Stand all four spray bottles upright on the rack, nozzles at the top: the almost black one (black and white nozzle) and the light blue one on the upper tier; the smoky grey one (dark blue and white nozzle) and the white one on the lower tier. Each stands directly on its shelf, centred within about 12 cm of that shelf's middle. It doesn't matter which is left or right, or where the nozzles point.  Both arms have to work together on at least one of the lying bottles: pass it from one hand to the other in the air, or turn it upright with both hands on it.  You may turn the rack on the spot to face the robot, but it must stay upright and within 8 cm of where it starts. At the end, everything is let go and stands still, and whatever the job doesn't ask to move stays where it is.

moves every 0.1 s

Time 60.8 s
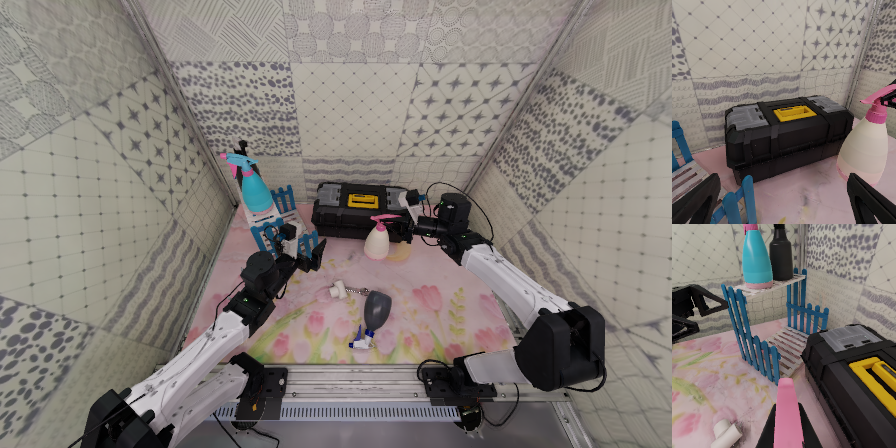C550 R535622356408518534535504593010 L486626343550505587587496450092

R467485491503491501500 L522523492502507502500
R470484492503492502500 L519521492502506502500
R473484493503493502500 L518517491503506501500
R472483494502493502500 L521518489503507502500
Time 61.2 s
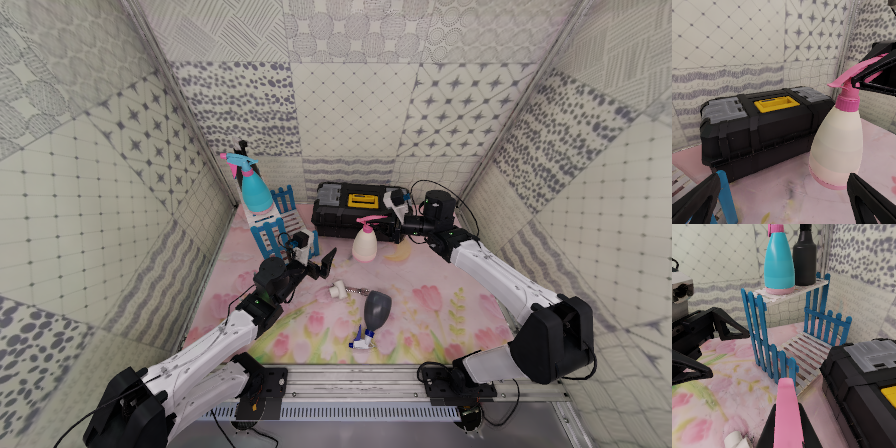C550 R525620353405517525526504596010 L494632341556506583583497444092

R473484493503493502500 L518518491502506502500
R479485495502495502500 L513515492502504502500
R484487496502496501500 L510511493502503501500
R487487497502497501500 L508511493502503501500
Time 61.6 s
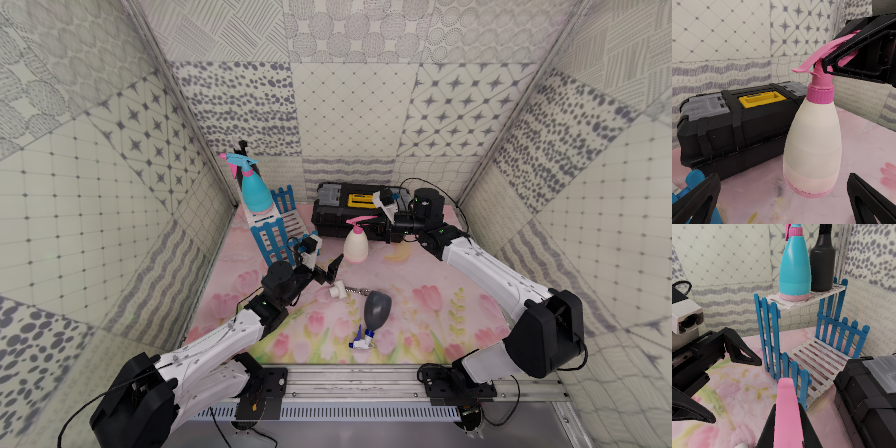C550 R518618351403517520520503598010 L499636339560506580580497440092

R488487497502497502500 L507511494502503501500
R490488498502498502500 L506512495501502502500
R490489498502498502500 L505512494501502502500
R490487498503498502500 L505512494501502502500
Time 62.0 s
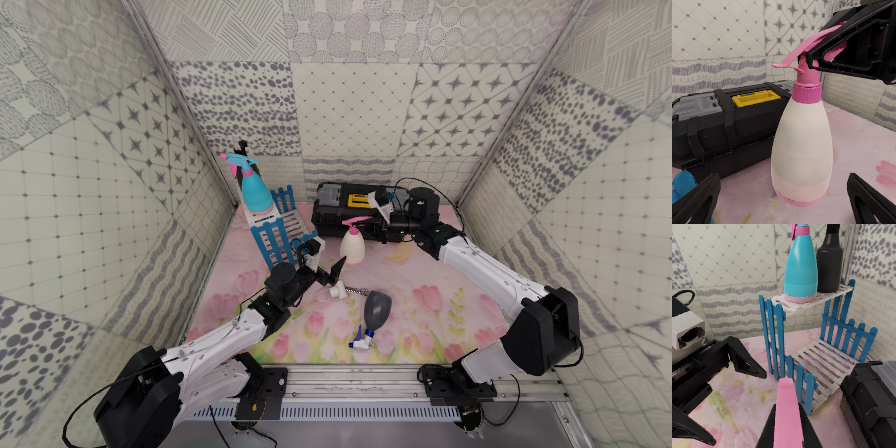C550 R515618350403517517518504598010 L501637338562506578578497438092

R490486498503497502500 L505512494501502502500
R493486499503498502500 L503511495501502502500
R496487500503499502500 L501509496
R498489499503499502500 L500508496
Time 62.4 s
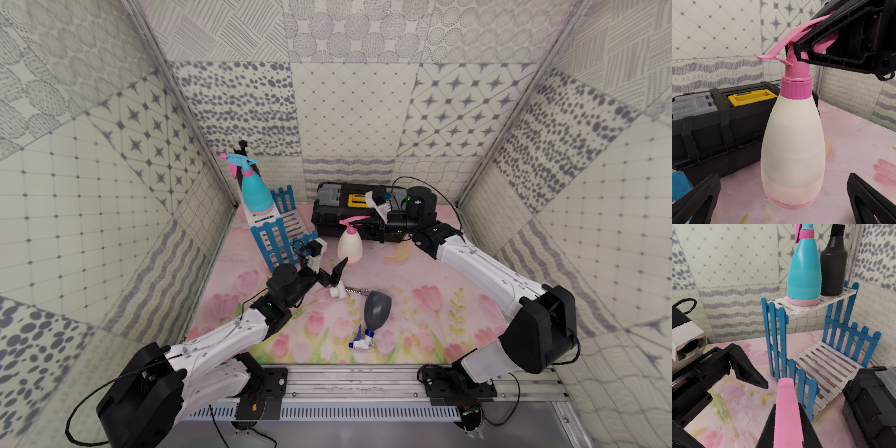C550 R513618350403517516517503598010 L502638338563506578578497437092

R498490500502499502500 L499508497
R498490500502499502500 L499509496
R498490500502499502500 L499510496
R498490499503499501500 L499508497
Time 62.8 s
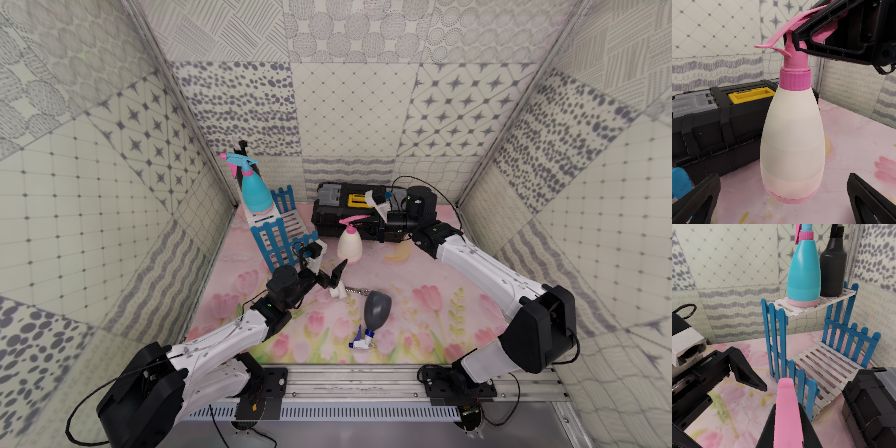C550 R513617350403517516517503598010 L502639338563507578578498437092

R498491499 L500503498
R499494499
hold
hold
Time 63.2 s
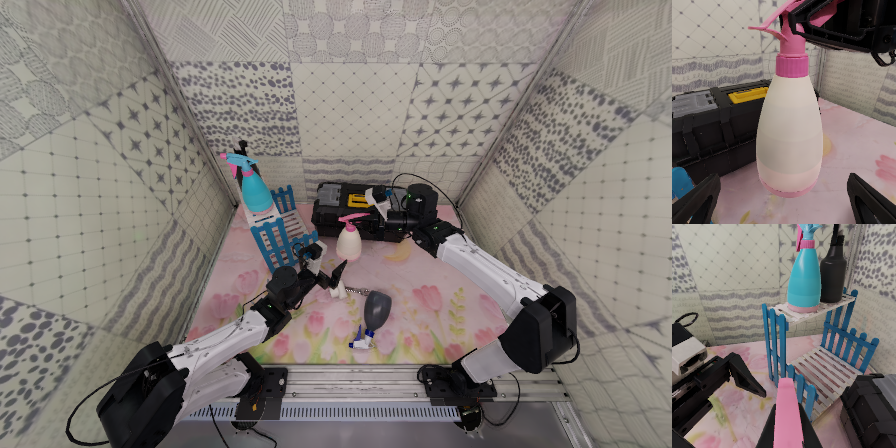C550 R513615350403515516517502599010 L501640337563506577578500437092

hold
hold
L511502509
L522502517501500499500
L520500517
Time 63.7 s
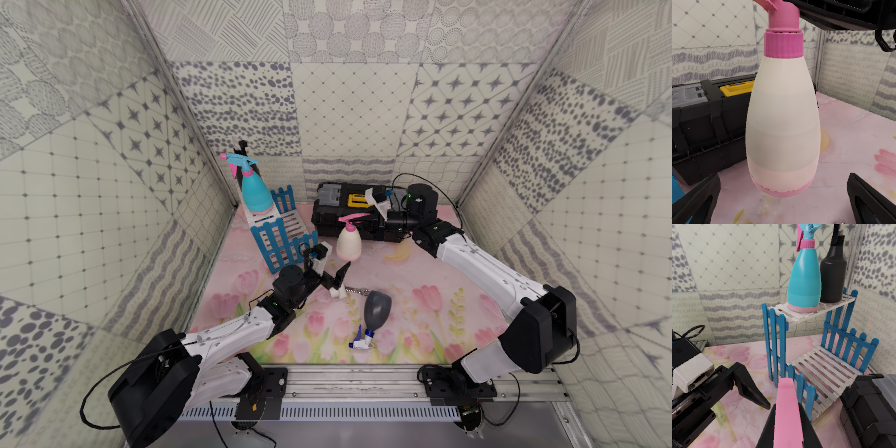C550 R513615350403515516517501599010 L504644338564509576577499436092

L518488520504499497500
L514478523506498495500
L514478524505497496500
L513484521504498497500
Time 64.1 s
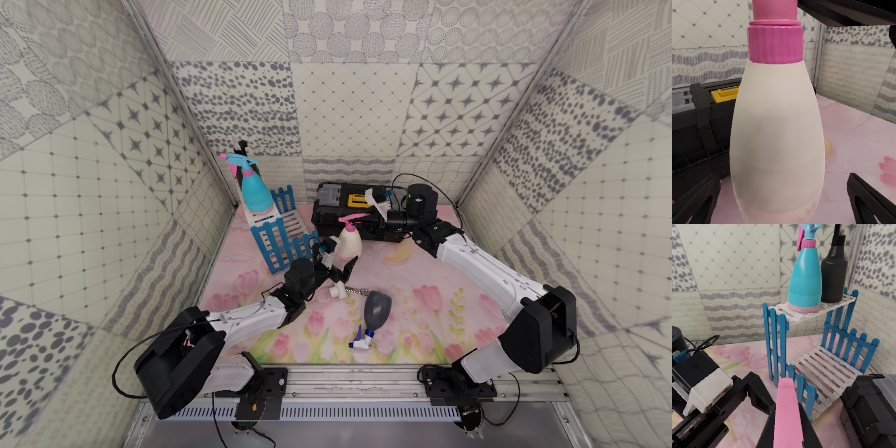C550 R513615350402515516516501599010 L511644344565509576576499435092

L510486518503498497500
L509488516503498498500
L508488515502498498500
L506488513502498498500
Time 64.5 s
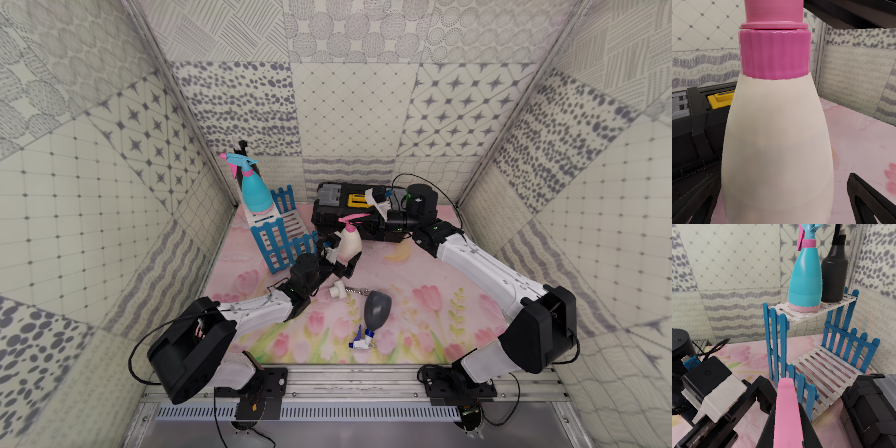C550 R513615350402515516516501599010 L514644348565508576576500435092

L506489513502498498500
L506490512502498498500
L506491513502498498500
L505490511502498498500
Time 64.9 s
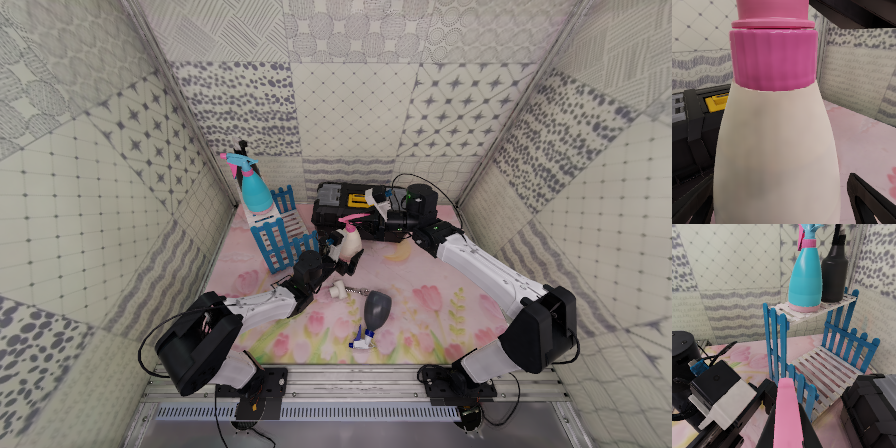C550 R513615350402515516516501599010 L515644350565508576576500435092

L503489509502498498500
L501488507502498498500
L501489506502498498495
L501489506502498498495
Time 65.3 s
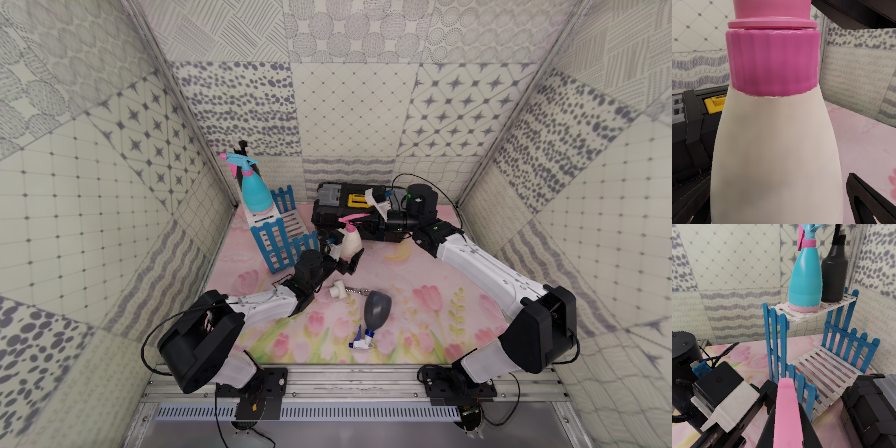C550 R513615350402515516516501599010 L516644351565508576576500435090

L500489506502498498490
L500491505502498498490
L500496503501499499490
L500499502500500500490
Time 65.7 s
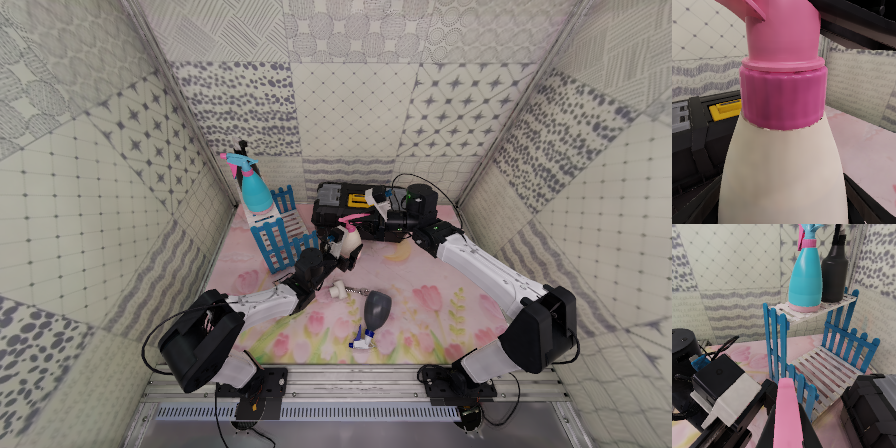C550 R513615350402515516516501599010 L516642352563505577577500436076

L501499501500500500490
L500499500500500500490
L500499500500500500490
L500499500500500500490
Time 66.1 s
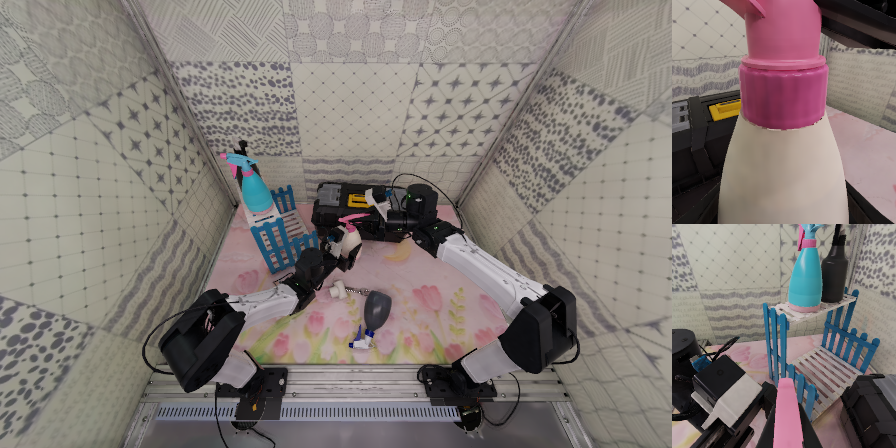C550 R513615350402515516516501599010 L516642352563505577577500436069

L500499500500500500495
L500499500500500500495
L500499500500500500495
L500499500500500500505
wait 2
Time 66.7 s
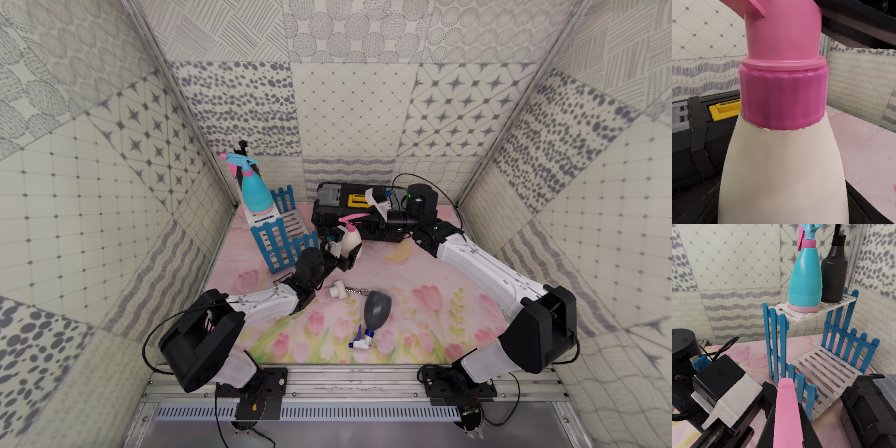C550 R513615350402515516516501599010 L516642352563506577577500436069

R500501500499500501520
R500501500499500500520
R500501500500500500513
hold
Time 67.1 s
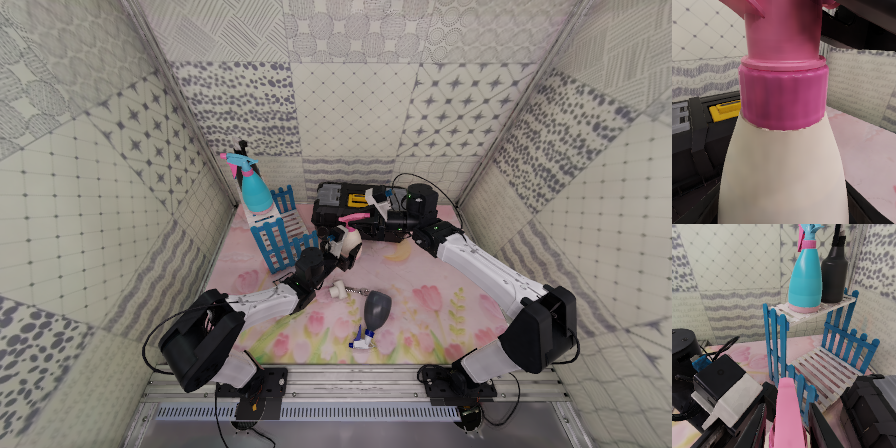C550 R513615350402515516516501599029 L516641352563505577577500437069

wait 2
L486504496
L471507493499501501500
L469509490
L462508489
L463508486
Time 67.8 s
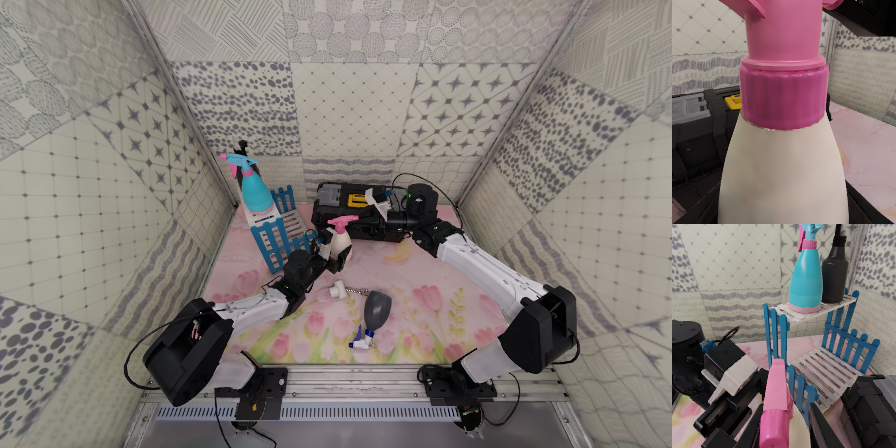C550 R513615350402515515516501599029 L508643351562507578578499437069

L459512484
L470509486501503501500
L473507485502504501500
L471507484502504501500
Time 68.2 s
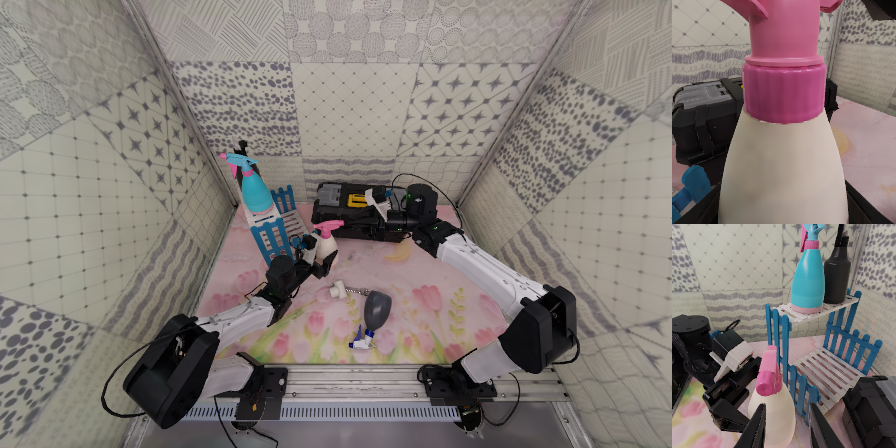C550 R512615349402515515515501599030 L496646348562508578578499438069

L461511483501503501500
L472508486501503501500
L475509484501504501500
L473514482500504502500
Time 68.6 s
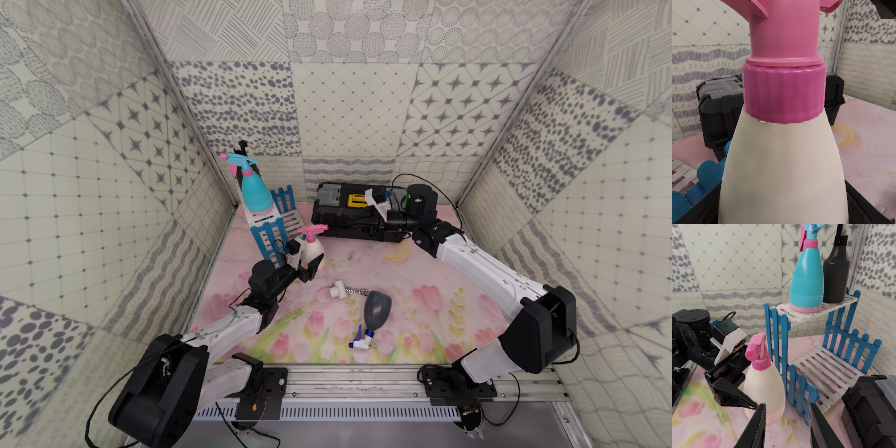C550 R512615349402515515515501599030 L484648345562508578579500438069

L464519479500503502500
L474515483
R512498498 L477515482500503502500
R524496496 L475515481500503502500
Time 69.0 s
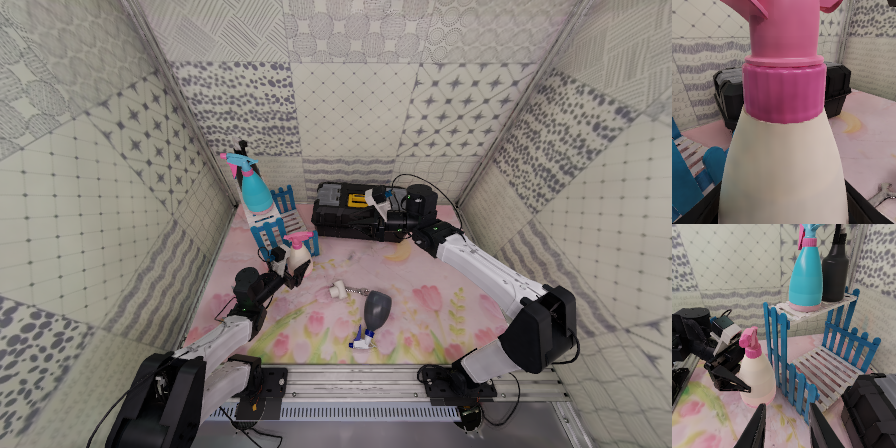C550 R513616350403516516517502599030 L473652341560508580580501440069

R534494493 L466518480
R528489489 L476516483
R524489481503496500540 L479517482499503502500
R523495476503494498540 L477516480500503502500
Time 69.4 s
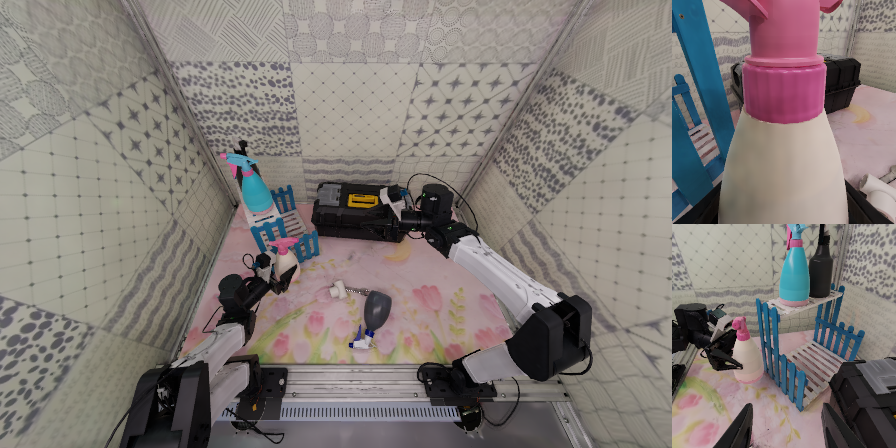C550 R523615350403516519519501598059 L461655338557509581582502442069

R527501474503493496540 L468518479500500502500
R522500479502494497524 L478516482
R511507476503492495515 L481515482500502501500
R500514472505489492500 L477514483501501502500
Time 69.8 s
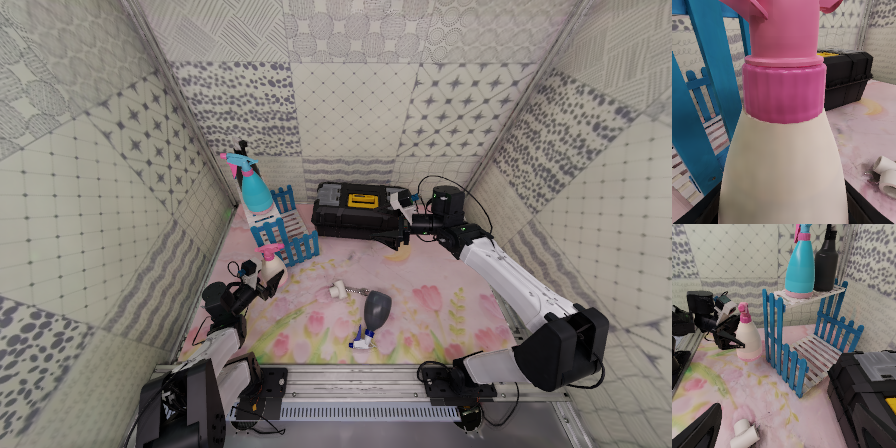C550 R529616347404520517517497599093 L450658335553509584584503446069

R497519469506488489500 L467517483501499502500
R497513473505490492500 L479514486
R497511474506490491500 L481511488502501501500
R497511475508491490500 L477507491503500502500
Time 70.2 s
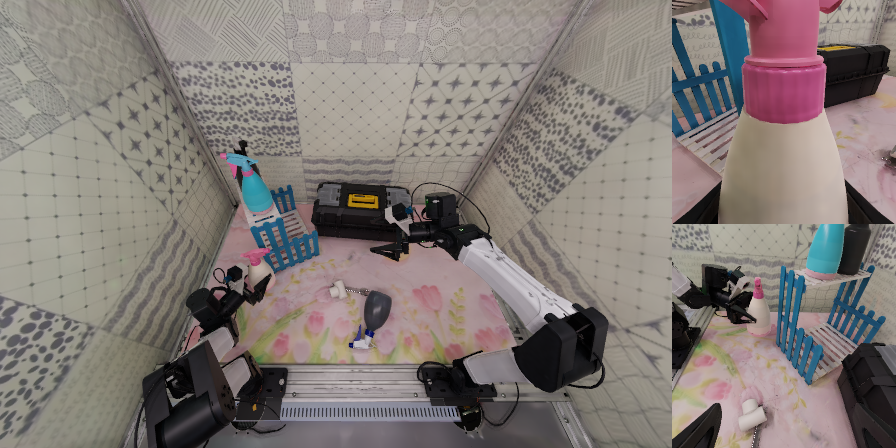C550 R528623342404527511509492599093 L441661333549510587587505450069

R496513473510490488500 L466508494503497503500
R497507478508492491500 L476504496503498503500
R499507480508492490500 L477501503505499505500
R500507480509491489500 L475502508505499505500
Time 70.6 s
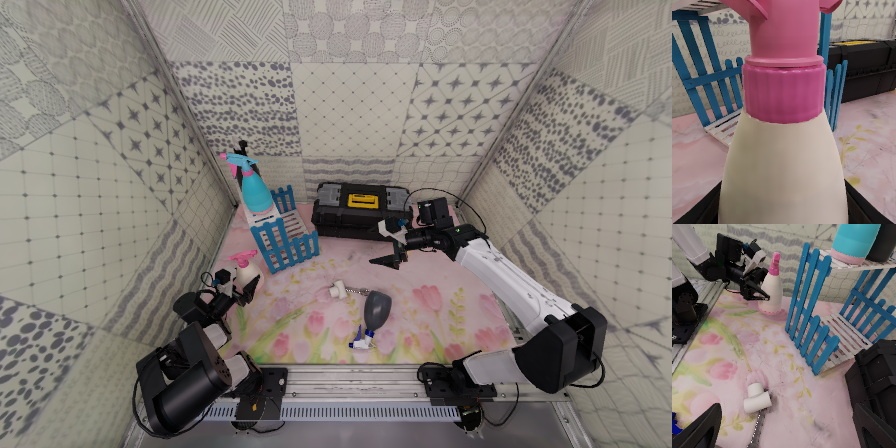C550 R527629336408538505499484599093 L429664333543509590590507457069

R499510477509490487500 L465504514504496505500
R499508481506492490500 L474501510504497505500
R501511481505492489500 L478502514504498507500
R501512482506491489500 L477506519503497507500
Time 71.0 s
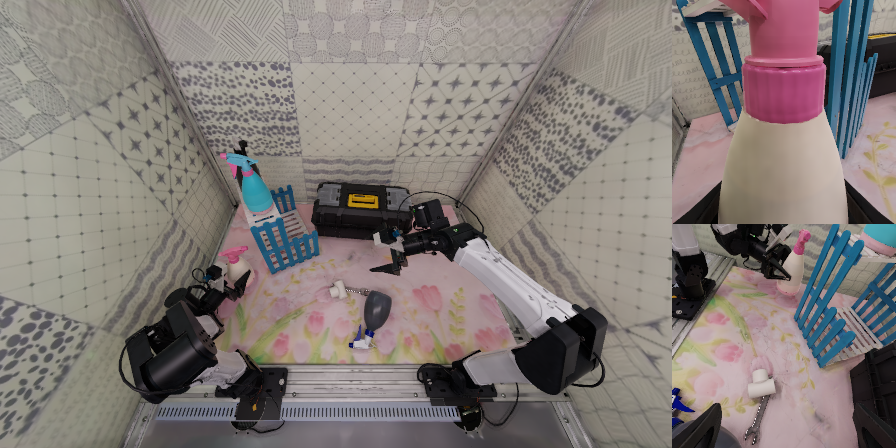C550 R527633331412548502490477597093 L420664338539508592591512461069

R501514480507489487500 L471510526502496507500
R501511483505491490500 L478508519501496505500
R502512483504491489500 L483507523501496506500
R502514483504491488500 L487509529501496506500
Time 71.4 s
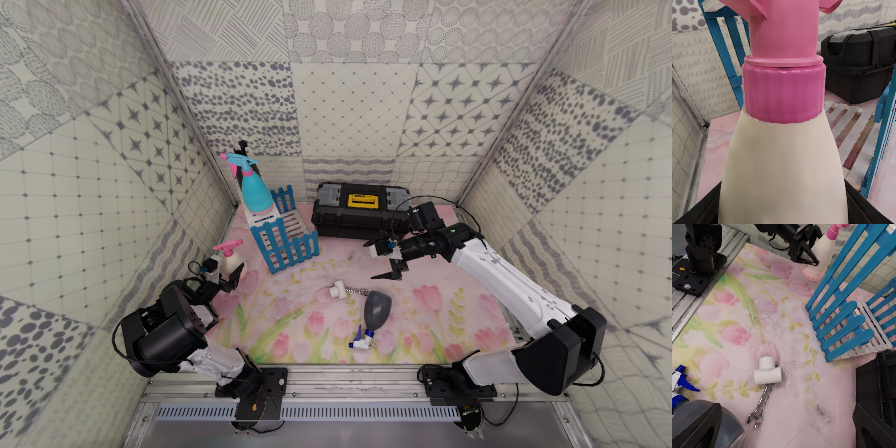C550 R527637327418557499479472594093 L412666346534509594592518465069

R502516481504489486500 L486512538501496507500
R502512485503491489500 L489511526500497505500
R504512485503491489500 L493508527500497505500
R505513484503491488500 L498507531500497505500
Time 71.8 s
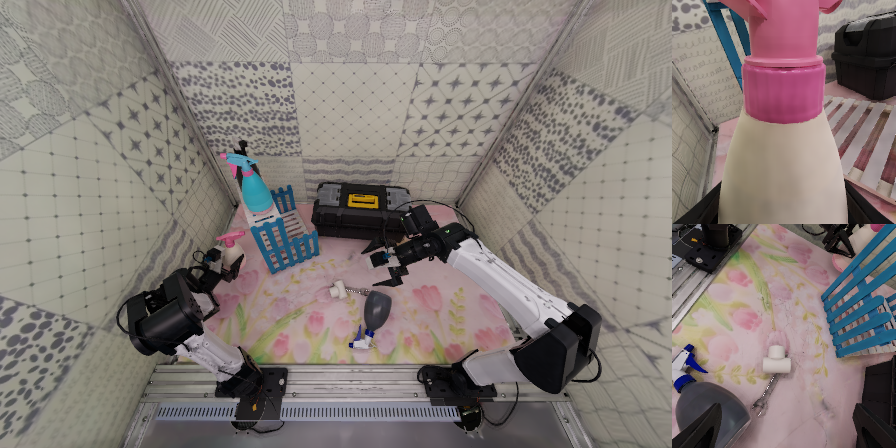C550 R527641324424564496470470590093 L408668355532510594591523467069

R504514482504489487500 L501509541500498505500
R503510485502491490500 L500510529499498504500
R505511486502491489500 L502509528499497503500
R506511485503490488500 L507508530499497502500
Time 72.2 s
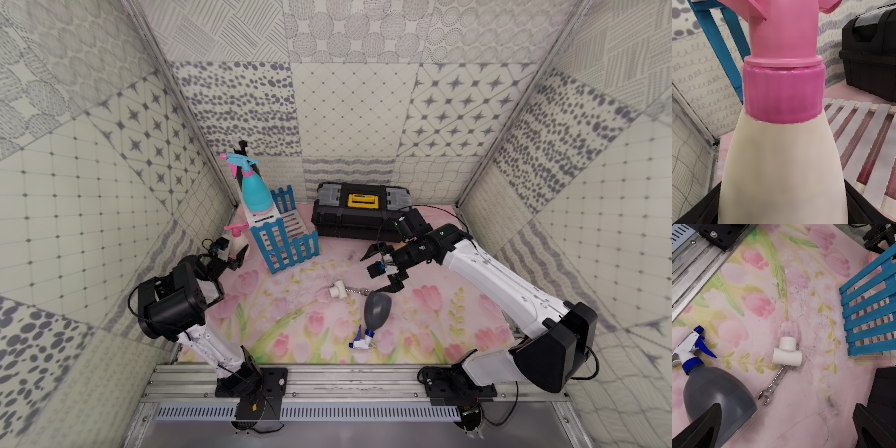C550 R528645321431572493459469586093 L410667366532510594590529466069

R505513482503488486500 L511509538498498501500
R505509485502491489500 L510509528
R507511485502490488500 L511509525497499498500
R508513484503489486500 L515510525496499496500
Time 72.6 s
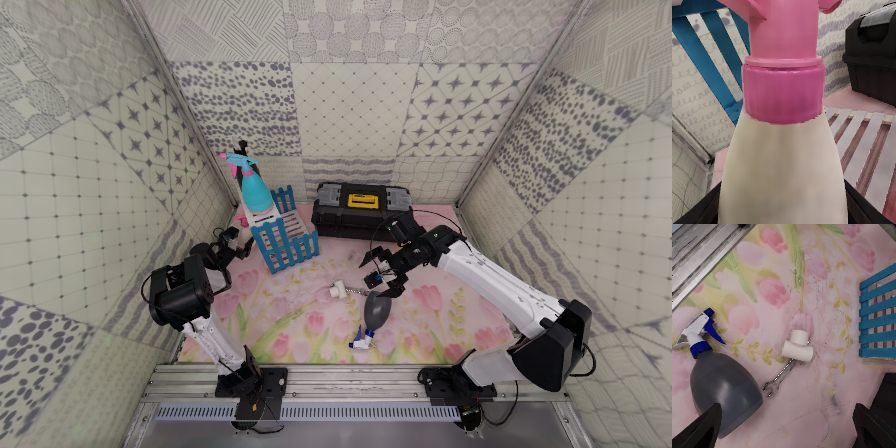C550 R528649318441581492447469579093 L414666378533509594588533467069

R507513483503488486500 L516511526496499495500
R509516481504486483500 L522513524494501488500
R512518481505485481500 L523515520493503482500
R513520479505483478500 L518518513491504477500
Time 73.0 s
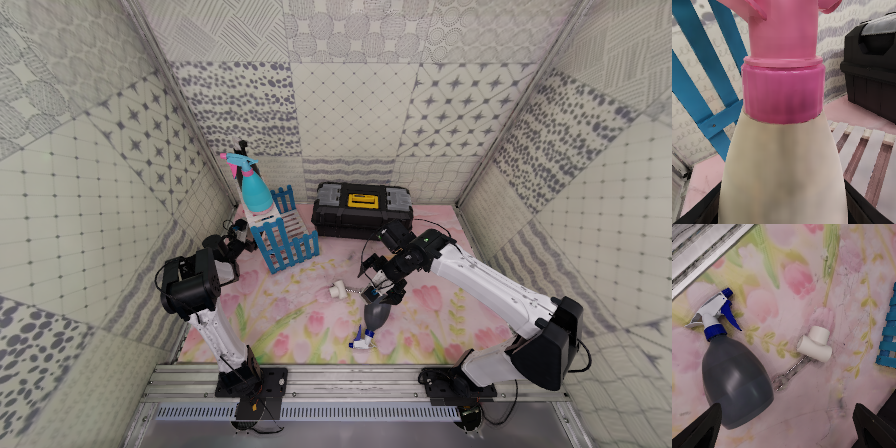C550 R529654314453588491435472571093 L421667386536508593589527463069

R515521478505483477500 L516517507491505475500
R517522479505483476500 L514513510492504478500
R519521480506483476500 L515508516494504482500
R520519481504484477500 L517504521497503489500
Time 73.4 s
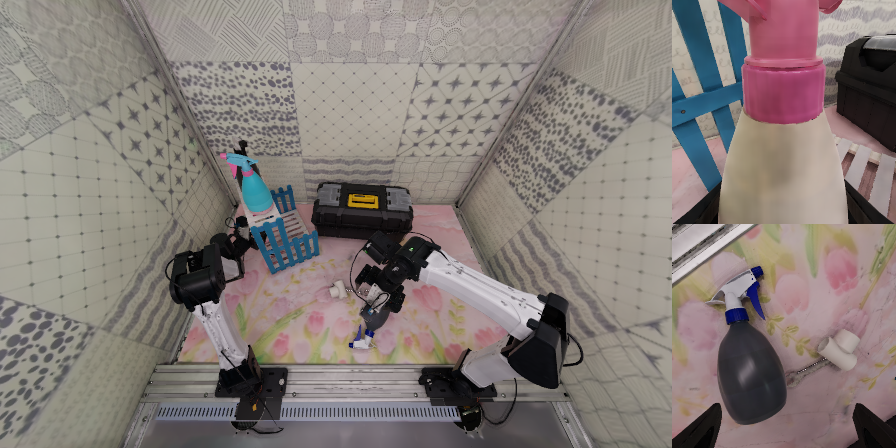C550 R530660309474596495418481554093 L425671391541507591591504459069

R520518483503487479500 L516504520498502493500
R520515485501489482500 L512506517498500496500
R518513487500491484500 L507509514497499497500
R516509488498493487500 L503511510496499497500
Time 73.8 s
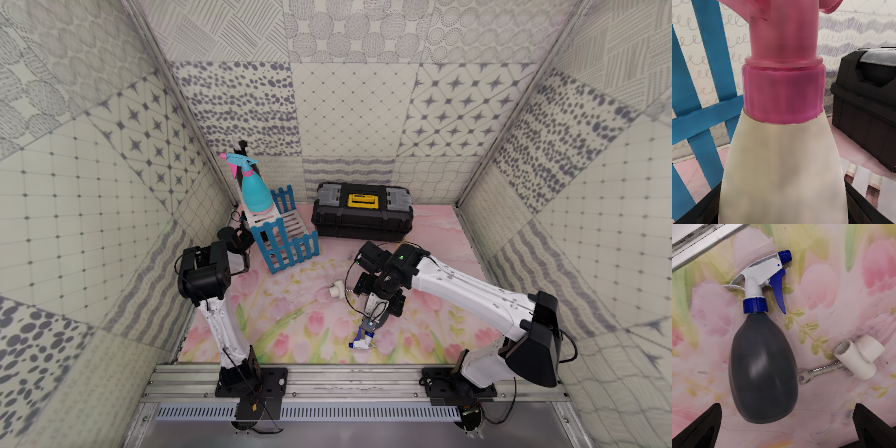C550 R532664307487599499411489545093 L430669397543504590590503457069

R515508488497494489500 L501516507496499497500
R515507488497495490500 L501520504496499497500
R514506487497495490500 L502522504496499497500
R514506486497495490500 L503520503496499498500
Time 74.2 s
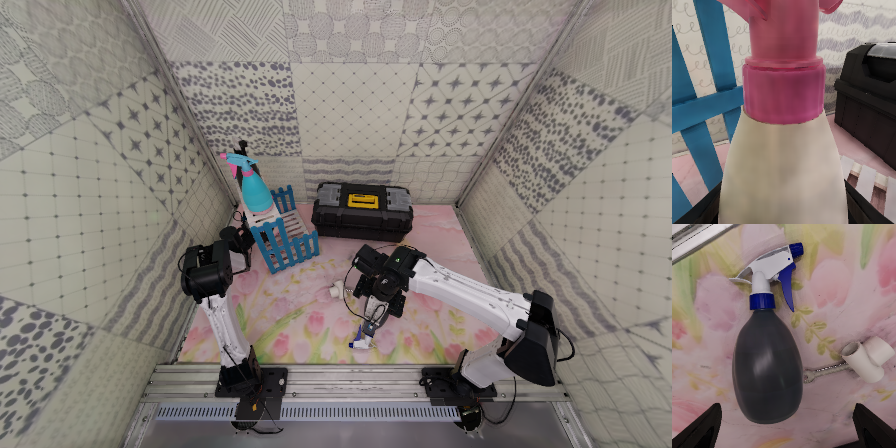C550 R533665307491600500410491542093 L430672399543505590590501457069

R513506486496495490500 L503515504
R514506487496496490500 L502511504
R513506488495496491500 L501511502
R513504488495497493500 L501511501
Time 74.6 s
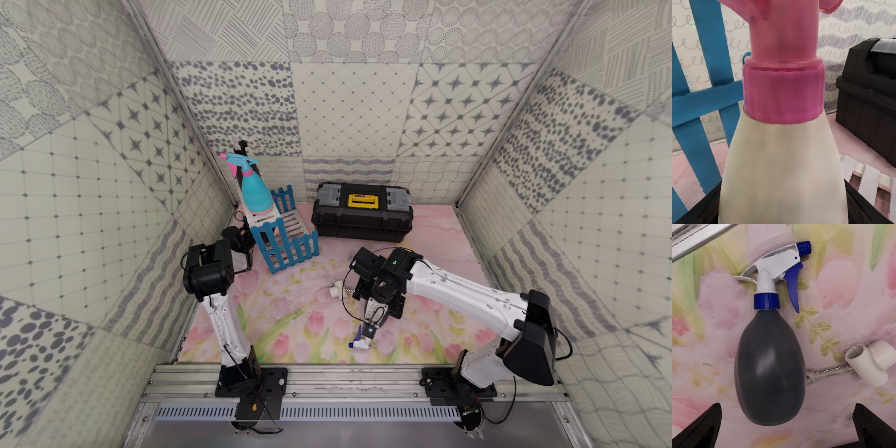C550 R533666306494600502409494540093 L430674400542506590590500457069

R513503488495497493500 L501510500
R512503488495498494500 L501509500
R512502489495498494500 L501508500
R510502490496498494500 L501508500
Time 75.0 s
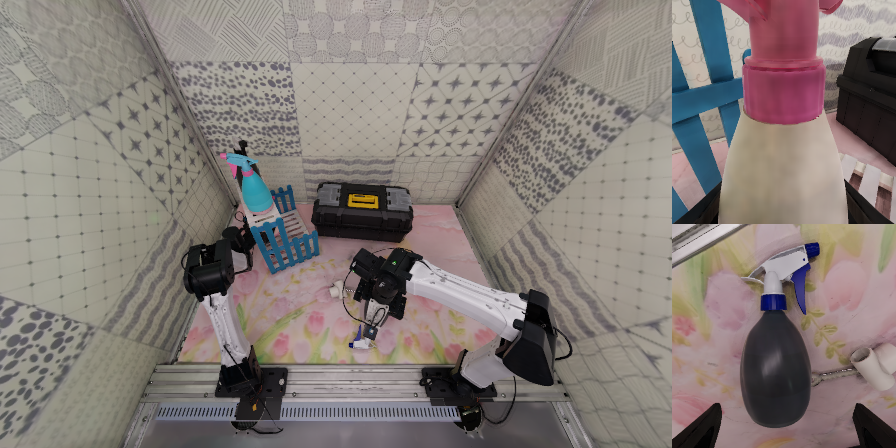C550 R534667305496600500408497539093 L430675400542506590591500458069

R508501492496498496500 L501507499
R505501494498499497500 L501504499
R503500497 L500503499
L500503499
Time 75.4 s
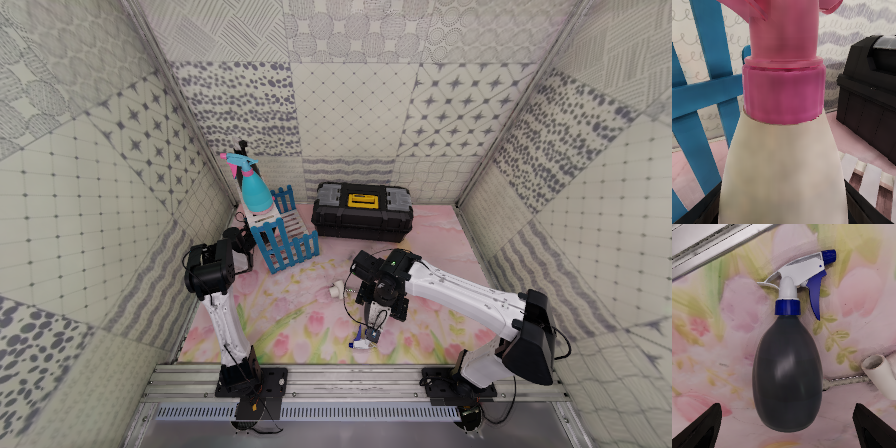C550 R536667303500600497407501538093 L431675400542506590591500458069

L500503499
L500503499
L500503499
L500503499
L500503499
L500503499
L500503499
L500503499
L500503499
L500503499499500500525
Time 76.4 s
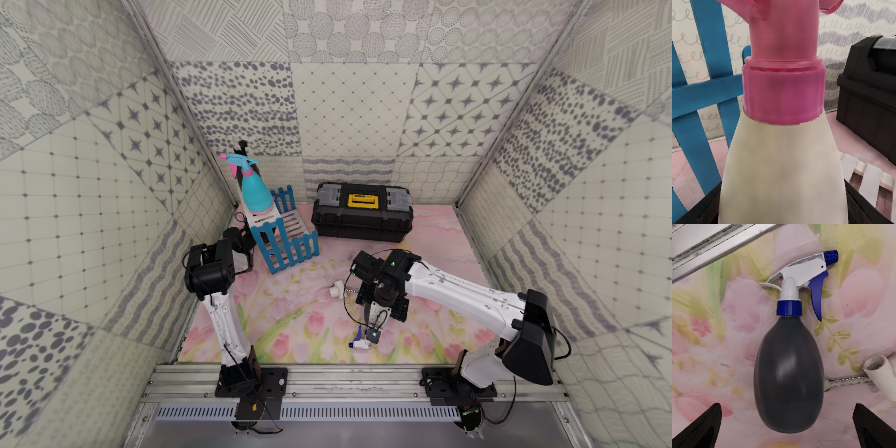C550 R536667303500600497407501538093 L431675400542506591591500458073

L500503499499500500525
L500503499499500500515
hold
hold
hold
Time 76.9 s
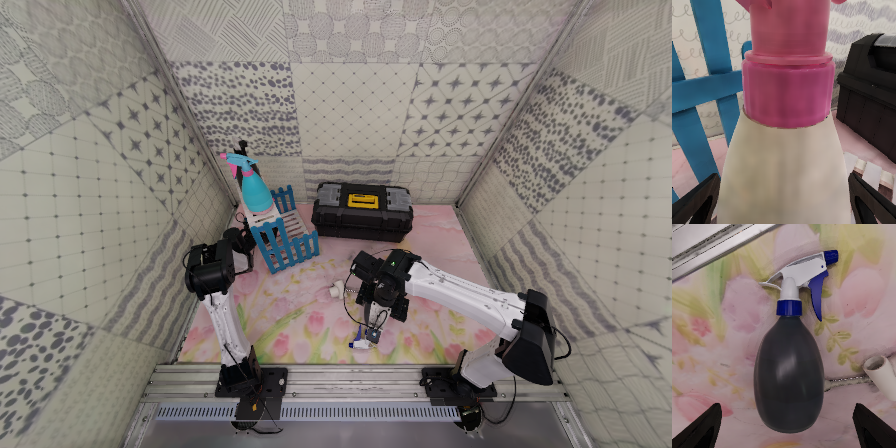C550 R536667303500600497407501538093 L431676400542506590591499458092

R499515501
R499530501
R499529501
R495531504
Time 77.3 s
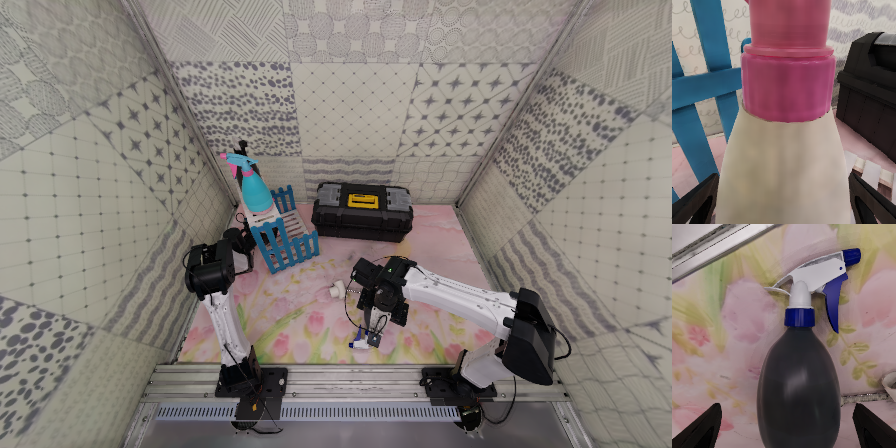C550 R538675302502600496407503538093 L431676400542507590591499458092

R492535506502500503500
R494531505
R493530505
R492527506
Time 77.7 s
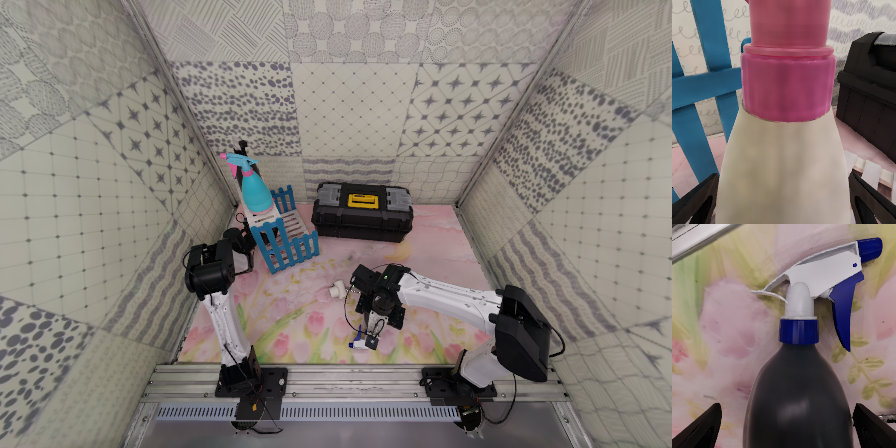C550 R537684302501600497407502538093 L431676400542507590591499458092

R494527505
R495527504
R495517504
R495510504
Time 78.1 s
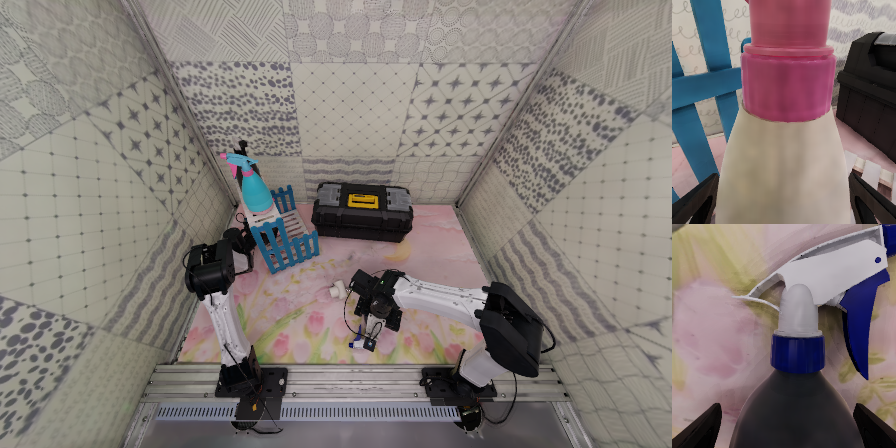C550 R537690303500600498407501538093 L431676400542507590591499458092

R496505503500500501494
R498504502499500500494
R499504501499500500489
R500504501499500500489
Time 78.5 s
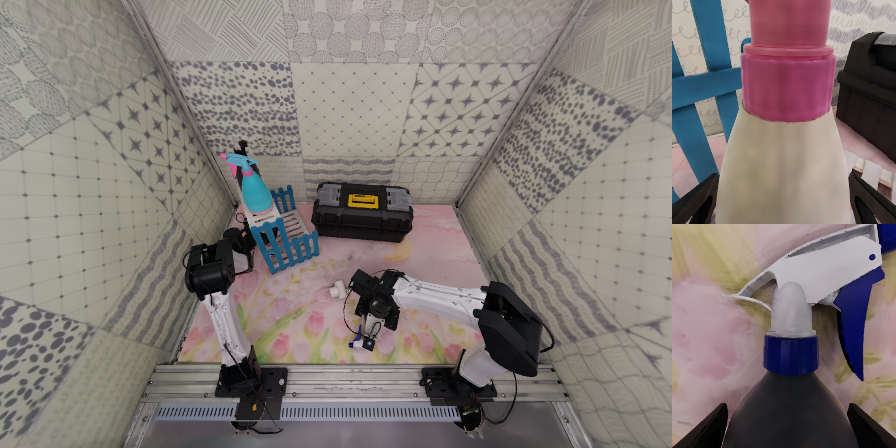C550 R536691303499600498407500538082 L431676400542507590591499458092

R499502501499501500489
R500502500499500500489
R499502500499500500489
R499501500499500500489
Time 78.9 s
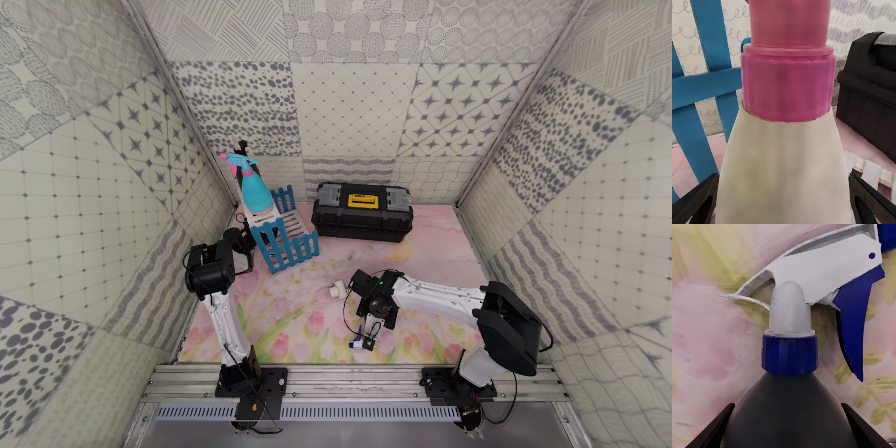C550 R536691303500600498407500538072 L431676400542507590591499458092

R499501499499500500489
R499501500499500500494
R499501499499500500494
R499491499499500500494
